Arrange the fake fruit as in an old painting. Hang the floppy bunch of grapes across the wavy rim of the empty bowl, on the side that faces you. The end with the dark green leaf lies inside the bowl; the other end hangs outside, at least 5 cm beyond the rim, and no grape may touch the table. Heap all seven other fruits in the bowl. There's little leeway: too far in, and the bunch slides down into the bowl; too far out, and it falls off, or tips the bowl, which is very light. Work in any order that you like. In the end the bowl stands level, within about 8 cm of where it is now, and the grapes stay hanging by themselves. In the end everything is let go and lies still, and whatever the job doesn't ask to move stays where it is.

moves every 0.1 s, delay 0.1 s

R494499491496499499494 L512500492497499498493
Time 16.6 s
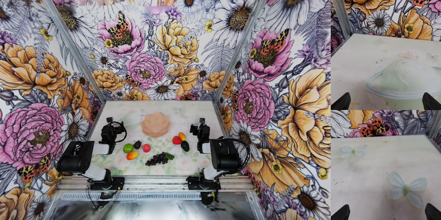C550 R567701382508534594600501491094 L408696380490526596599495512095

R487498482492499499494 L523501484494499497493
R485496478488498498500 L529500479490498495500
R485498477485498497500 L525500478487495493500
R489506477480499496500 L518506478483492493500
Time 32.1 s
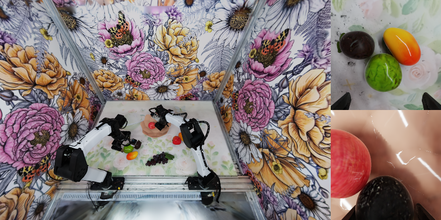C550 R491717386477593528562491578070 L432701334516598489472494404094

R500479500 L503539510504501500500
R500461500 L503536511505500499500
R514449485499494498500 L503531511505500499500
R529446468498487495500 L503527510505501499500
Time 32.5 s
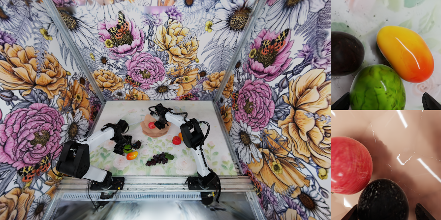C550 R491709386477593528559491580070 L432714334516598489472494404094

R546457447494475491500 L503521510504501500500
R557467437493466490500 L503517508504501500500
R560481433491460490500 L502511507503500500500
R559491431489457490500 L501507505
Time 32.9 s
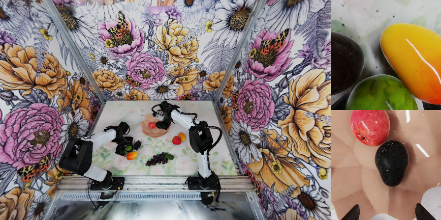C550 R505699373479596518538491592070 L432718335516598491472496404094

R550494437490460492500 L501504504
R543493443491463495500 L501504502
R533493453493473497500 L501504501
R526493460494481499500 L501504501
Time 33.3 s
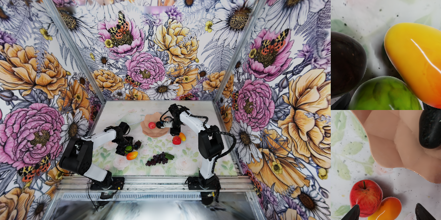C550 R519698358481598504504496600070 L432718336517598492472497404094

R517495470496489499500 L500503500
R510496478496493500500 L500502500
R507497484497496500500
R506497485496498500500
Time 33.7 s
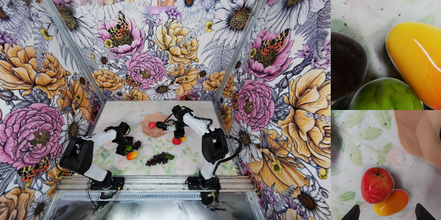C550 R522698354482598502494497600070 L432719336517598493472498404094

R506497485496499500500
R506497485496500500500
R505497487497500500500
R503498492
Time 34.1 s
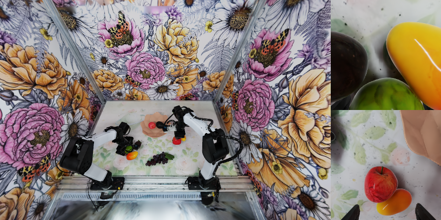C550 R523697352481598500493499600070 L432719336517598493472498404094

R502499496
hold
hold
hold
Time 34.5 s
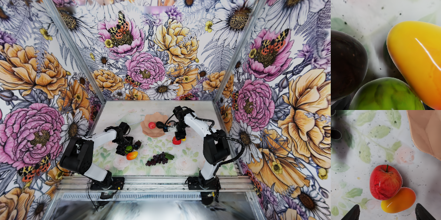C550 R523697350481598499493500600070 L432719336516598493472497404094

hold
hold
L500500500500500500460
L500500500500500500460
L500500500500500500460
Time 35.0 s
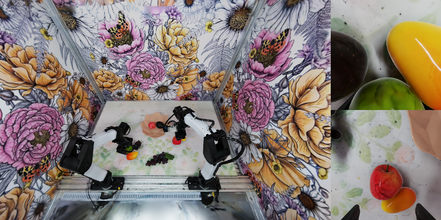C550 R523697350481598499493500600070 L432719336516598493472497404069

L500500500500500500460
L500500500500500500460
L500500500500500500460
L500481500
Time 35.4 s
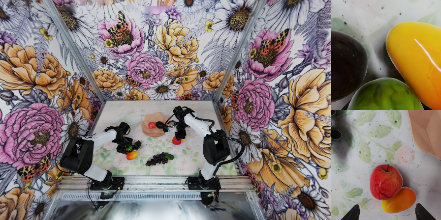C550 R523697350481598499493500600070 L432719336516598492472497404068

L500462500
L506440509501492500490
L512424519504484499490
L521438528504472499490
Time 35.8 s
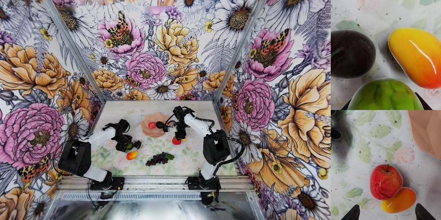C550 R523697350481598499493500600070 L434706340517599496477500403068

L526459531502461498490
L531481536501454497490
L533493544501450495490
L535494553504448493490
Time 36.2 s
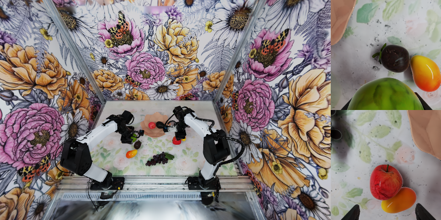C550 R523697350481598499493500600070 L444698348517598502513500401068

L537491561508447491490
L539488565510446488490
L540487566511447487490
L541487566511447485490
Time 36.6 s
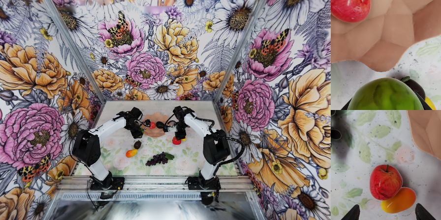C550 R523697351481598499493500600070 L457700362518597514558501419068

L541486567511448483490
L541485568511448481490
L540484568511449479490
L541485568511453479490
